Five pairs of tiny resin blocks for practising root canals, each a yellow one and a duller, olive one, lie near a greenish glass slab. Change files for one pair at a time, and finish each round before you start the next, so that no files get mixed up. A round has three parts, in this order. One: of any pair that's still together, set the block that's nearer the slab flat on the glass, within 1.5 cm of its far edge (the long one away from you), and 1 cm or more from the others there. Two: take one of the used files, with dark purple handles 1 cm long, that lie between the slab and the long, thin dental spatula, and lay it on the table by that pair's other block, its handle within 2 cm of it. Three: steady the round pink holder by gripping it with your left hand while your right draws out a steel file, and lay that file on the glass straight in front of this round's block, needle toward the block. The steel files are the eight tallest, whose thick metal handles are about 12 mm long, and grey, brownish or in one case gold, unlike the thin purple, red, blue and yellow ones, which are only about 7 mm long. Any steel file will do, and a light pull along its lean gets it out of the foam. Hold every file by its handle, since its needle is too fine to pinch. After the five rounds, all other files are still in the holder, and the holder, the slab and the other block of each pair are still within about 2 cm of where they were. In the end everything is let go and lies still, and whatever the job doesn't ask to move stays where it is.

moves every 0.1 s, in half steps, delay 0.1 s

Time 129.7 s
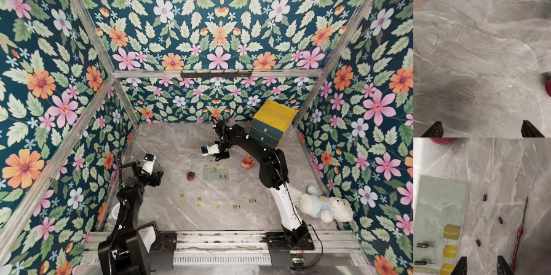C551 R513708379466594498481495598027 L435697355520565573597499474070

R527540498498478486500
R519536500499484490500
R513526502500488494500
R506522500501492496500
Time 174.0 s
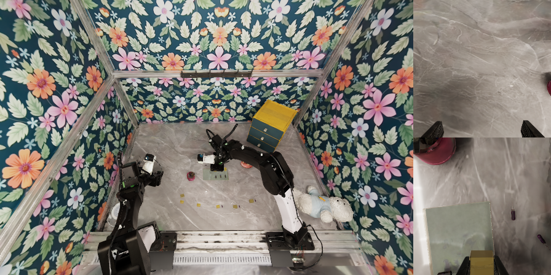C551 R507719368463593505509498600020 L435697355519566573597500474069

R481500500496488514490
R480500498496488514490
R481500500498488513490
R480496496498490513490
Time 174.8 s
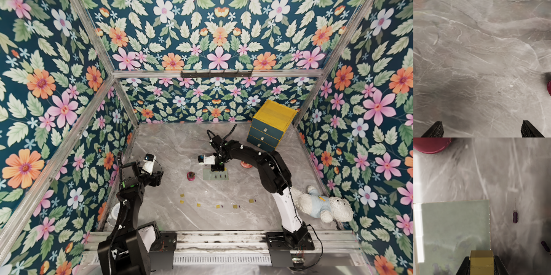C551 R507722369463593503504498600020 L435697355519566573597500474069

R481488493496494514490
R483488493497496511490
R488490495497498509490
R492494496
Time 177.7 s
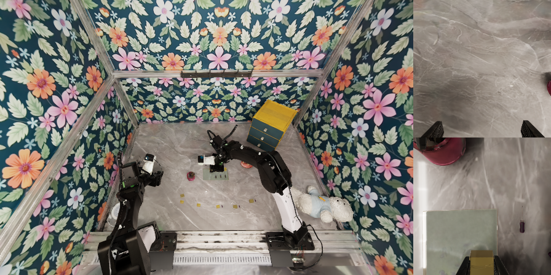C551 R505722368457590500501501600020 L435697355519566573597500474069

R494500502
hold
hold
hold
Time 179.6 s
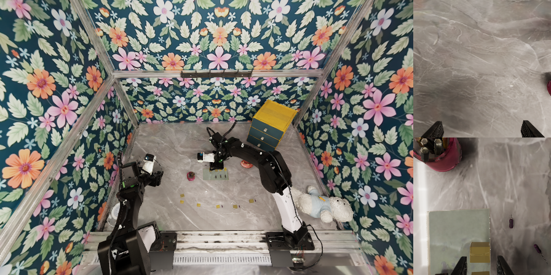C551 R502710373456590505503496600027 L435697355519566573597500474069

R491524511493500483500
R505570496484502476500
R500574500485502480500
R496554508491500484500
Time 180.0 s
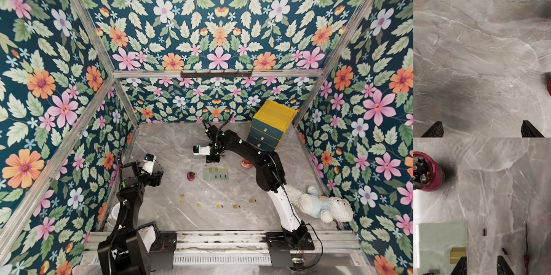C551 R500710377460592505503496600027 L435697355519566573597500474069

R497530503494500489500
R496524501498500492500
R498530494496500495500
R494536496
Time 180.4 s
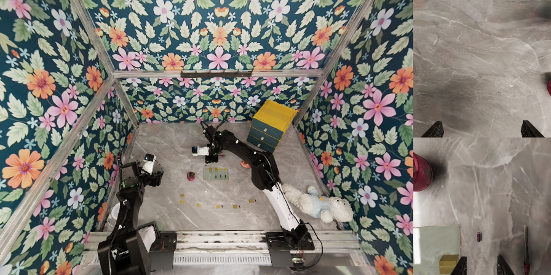C551 R499713378463593504503496600027 L435697355519566573597500474069

R496542493494500496500
R494546496496500495500
R494548496496500495500
R496544495494500496500
R496538495494500496500
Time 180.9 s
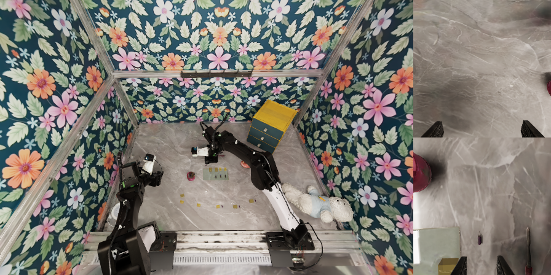C551 R499715378464593504503496600027 L435697355519566573597500474069

R498534494494502496500
R499532496
R499530496
R499526496
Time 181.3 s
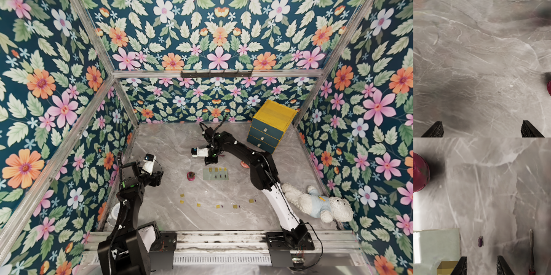C551 R499717378465593503503498600027 L435697355519566573597500474069

R497516499
hold
R497492503
R497492503
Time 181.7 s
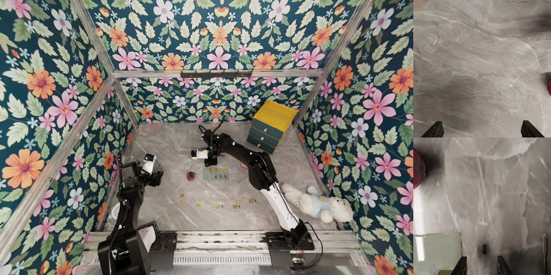C551 R499720377466594502504499600027 L435697355519566573597500474069

R499492503
R499494503
R499494503
R501494502
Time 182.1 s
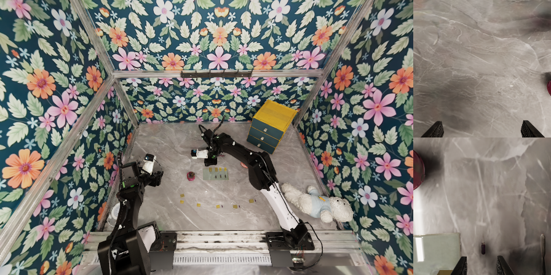C551 R498720378465594503504499600027 L435697355519566573597500474069

R501500497
hold
hold
hold
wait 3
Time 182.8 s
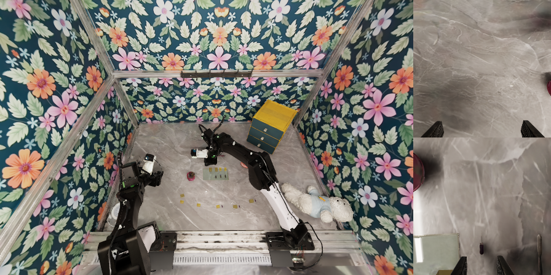C551 R498720378466594503504499600027 L435697355519566573597500474069

hold
R499498503501510502493
R497498503501522502493
R495504504501520502500
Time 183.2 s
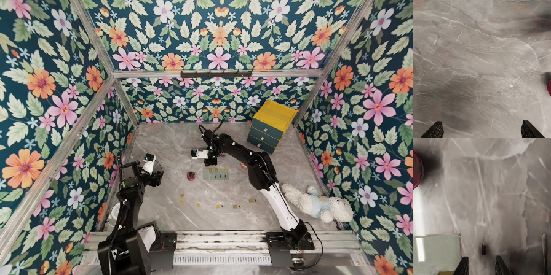C551 R499722377467594502506500600022 L435697355519566573597500474069

R490494509503514503500
R485486513506506506500
R487488512506504506500
R491494511506502504500
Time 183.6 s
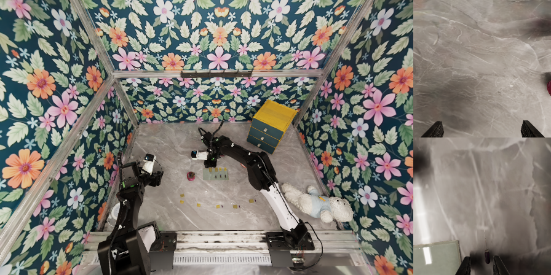C551 R498724377467594503512501599020 L435697355519566573597500474069

R492500507
R494500506
R493500504
R495500504
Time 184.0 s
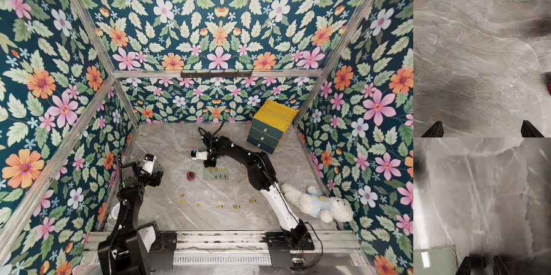C551 R498725378466594504513500599020 L435697355519566573597500474069

R497500503
hold
hold
R498502501
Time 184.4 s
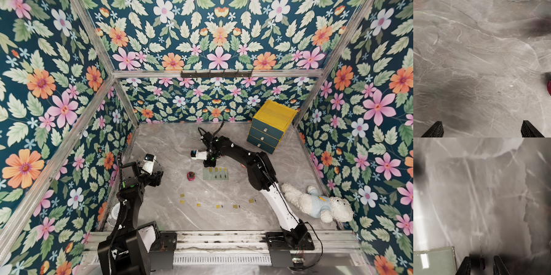C551 R497725378466594505513500599020 L435697355519566573597500474069

R498504501
R498504501
hold
R500504500
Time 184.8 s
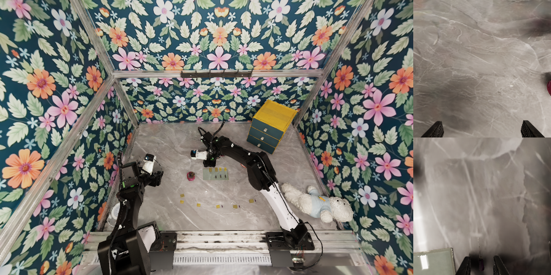C551 R497725378466594505513499599020 L435697355519566573597500474069

hold
hold
R500504500
R500504500
R499504498
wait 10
R502502499497500499480
R502502499497500499480
R503502501499500498494
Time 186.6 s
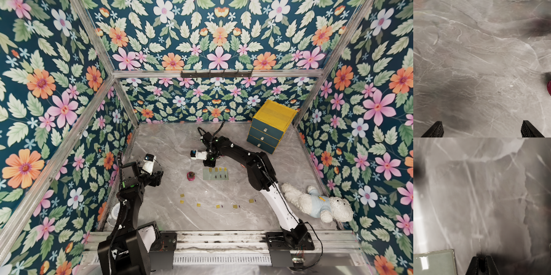C551 R497725378465594505513499599003 L435697355519566573597500474069

hold
hold
hold
hold
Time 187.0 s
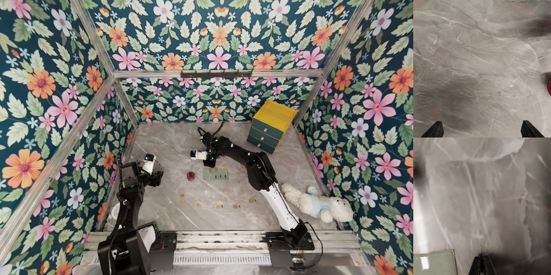C551 R497725378466594505513500599003 L435697355519566573597500474069

hold
L513506500497516499500
L527512500496532499500
R502494499 L542516499493546498500
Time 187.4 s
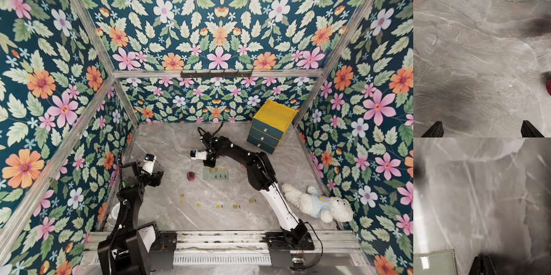C551 R497725378466594505513500599003 L436698354522566572596500472069

R504486499 L547510502494554500500
R504460499 L549504503497556499500
R502432499 L551506501499558496500
R499416484497514499499 L553510496500560494500
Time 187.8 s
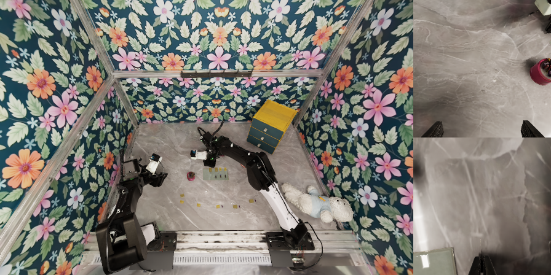C551 R498723378468594504513500599003 L442701355539569560586497448069

R499410465494526496499 L556512492501562491500
R503432442491540492499 L558510492506562487500
R498432434494546494499 L558508490508560485500
R498432434496552495499 L556508491512558479500
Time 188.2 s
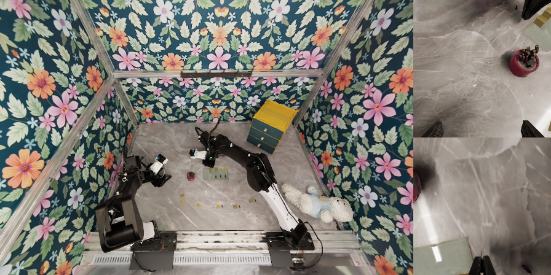C551 R498720372475597504527503596003 L448705355557568547568493427069

R496434442499556496499 L556506492514556477500
R499444446499560496499 L554508493516554472500
R501450445499562496499 L554506493519552469500
R501452443501562497499 L553508496524548465500
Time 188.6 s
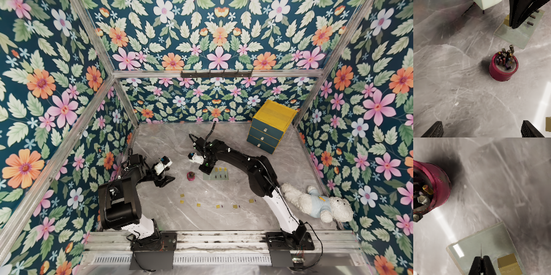C551 R497718362484598506550503587003 L454709356573559534547492412069

R499448444506562500499 L551510496526544462500
R498446442509562501499 L559514500526538462500
R495446445514564504499 L567516506524532465500
R494448447516564503499 L556510505519522473500
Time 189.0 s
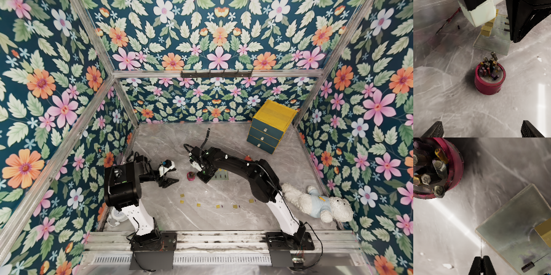C551 R498718350493599508571499570003 L462714356587545523527496404069

R496452447516564503499 L538506507515514481500
R496452449516564505499 L518504505510506484500
R498454448517564507499 L513508500505504488500
R494454449520564510499 L510506497499502490500
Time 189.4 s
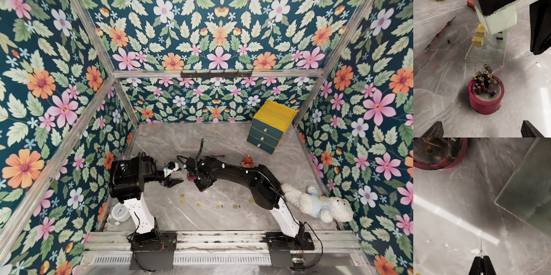C551 R497718341499599514586494551003 L466716357590539521522502402069

R490454451523564514499 L510502493497502490500
R489456451524564515499 L510500491495502491500
R489456453526564517499 L511500488493502490500
R492456454526564517499 L510502486493502490500
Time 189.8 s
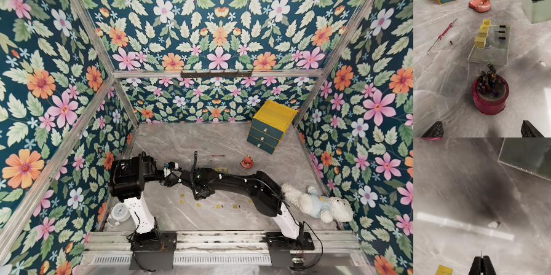C551 R496718331505598521596490526003 L466716358590538522522505403069

R495458458526560517499 L510502486491502490500
R498458473522548516499 L508502487491502492500
R503466482519540513499 L507500489494502496500
R504472492516532512499 L504498492
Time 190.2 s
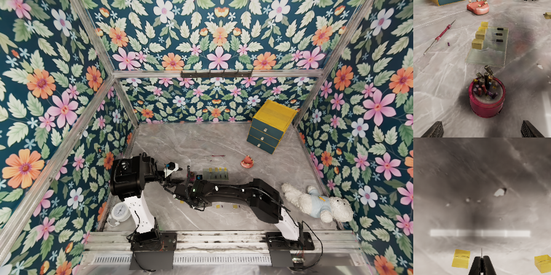C551 R494718322507596528600492502003 L467716357591536520521502402069

R504480492516528510499 L501500496
R504484492513522508499
R503482495511516509499
R504488499509512508499
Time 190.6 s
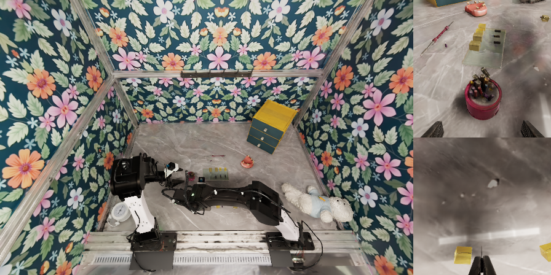C551 R494718321508595531599494490003 L467716357592535519521501402069

R504492501508510506499
R503494501508508506499
R500496500508506506499
R502494499508504504499
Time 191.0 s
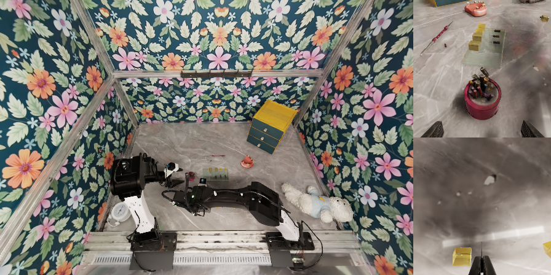C551 R494720320508594532599496485003 L467716356592535519520500402069

R503492501508502504499
R503488503507502502499
R503488503507502502499
R503486503507502502499
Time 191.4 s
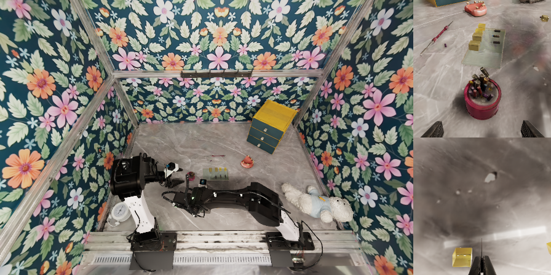C551 R494720320508594532599497484003 L467716356592535519520500402069

R503486503507500502499
R503488503
R503486503
R499484503
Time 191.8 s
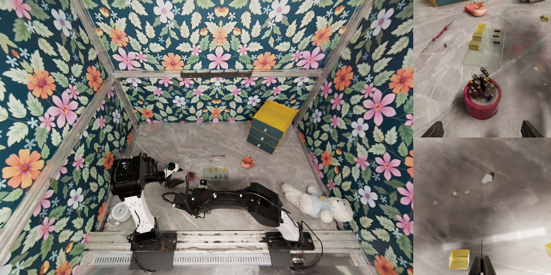C551 R495721320509593534599496484003 L467716356592535519520500402069

R497482503
R496484501
R496488501
R498494501
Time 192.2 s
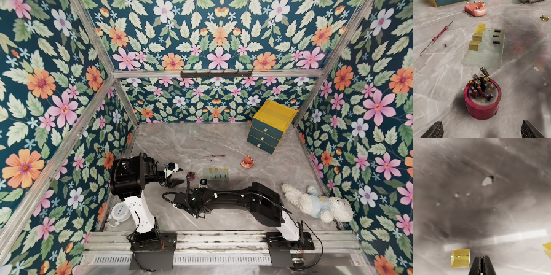C551 R494719320508593535599498484003 L467716356592535519520500402069

hold
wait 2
R501514497497502499499 L516508505
R503522495 L528516508
R504528494497504499499 L536520507
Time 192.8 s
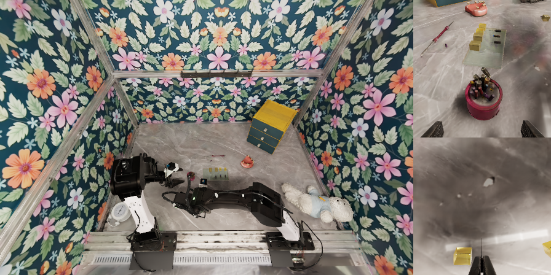C551 R494719320507593535599499484003 L468716357592535519520501402069

R504528494 L526514509
R501524496 L519510515
R499524496 L516506516
R501526496 L518508511
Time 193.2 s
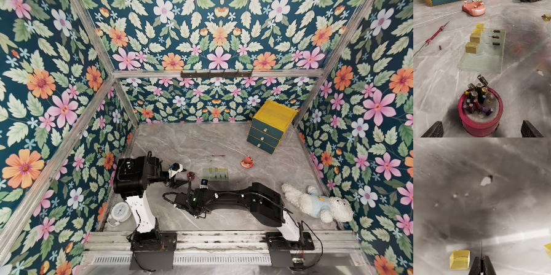C551 R495720320507593535598499483003 L473718357592535519520501402069

R503528495 L520508508
R503528495 L518508509
R503528495 L518506509
R503528495 L516506510
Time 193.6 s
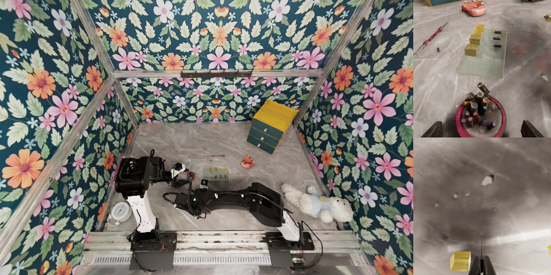C551 R494721320506593536598500483003 L476719358592535519520500402069

R504528494 L511504507
R504528494 L506504506
R504526494 L501502504
R504526494
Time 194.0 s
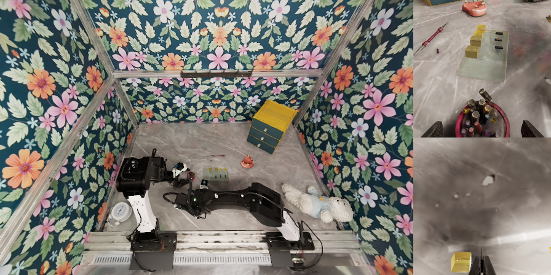C551 R494721320506593536598501483003 L477720359592535519520500402069

R504526494
R504526494498500494499
R505520496
R503510497
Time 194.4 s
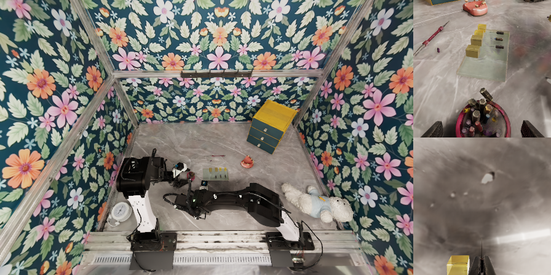C551 R495724320508593535598499483003 L477720359592535519521500402069

hold
hold
hold
R498498501498500501514 L500498500500500500469
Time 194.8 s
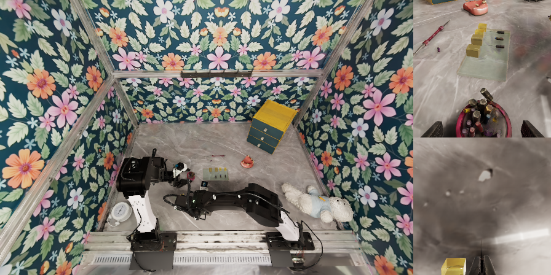C551 R495725319508593535598498482003 L477720359591535520521500402069

R498498501498500501511 L500500500499500498469
R498498501500500500508 L500500500499500498483
L500500500500500500494
L500500500500500500494
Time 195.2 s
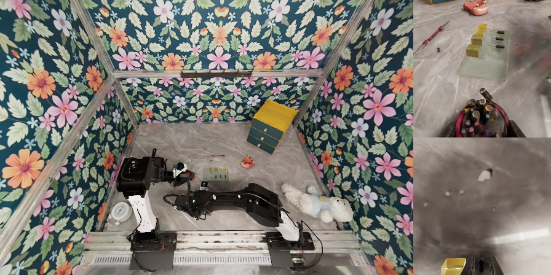C551 R495725319508593535598498482013 L477720359591535520521500402045

L500500500500500500494
R500470500 L500500500500500500504
R502440499
R502442499
R503428516492510507500
R504416532483520514500
